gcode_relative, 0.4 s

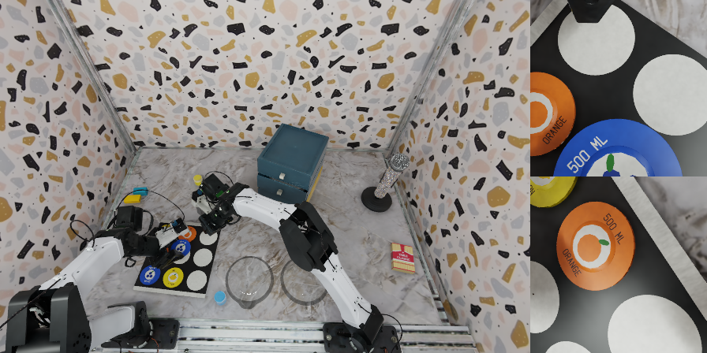R 301 164 54, -4 53 -85, 72 -57 -39, 0. L 228 246 63, 33 -47 -82, -83 -55 -2, 61. Camera -139 -43 866, 64 1 -77, 2 -100 0

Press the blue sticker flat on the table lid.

T1 G91 G1 X-53.3 Y-90.0 Z13.7 A1.4 B10.3 C-1.5 S0.0
T2 G91 G1 X-31.1 Y-89.2 Z17.2 A-0.2 B0.2 C-24.9 S56.4
